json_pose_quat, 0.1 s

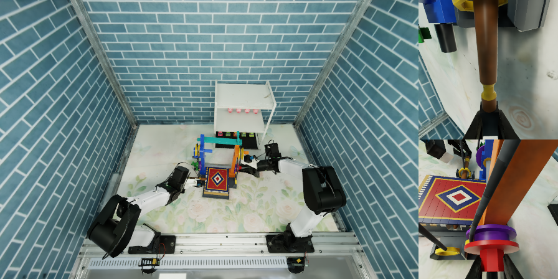R 338 -119 84, 16 85 -50, 98 -10 15, 24. L 304 200 41, 68 -1 -74, -73 7 -68, 18. Camera -122 58 892, 63 -1 -78, -1 -100 0
{"right": {"position": [0.338, -0.119, 0.084], "rotation": [0.286, -0.616, -0.607, -0.412], "gripper": 0.024}, "left": {"position": [0.304, 0.200, 0.041], "rotation": [0.264, -0.635, 0.682, -0.250], "gripper": 0.018}}

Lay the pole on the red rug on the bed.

{"right": {"gripper": 0.000}, "left": {"position": [0.305, 0.187, 0.040], "rotation": [0.243, -0.630, 0.691, -0.258], "gripper": 0.000}}
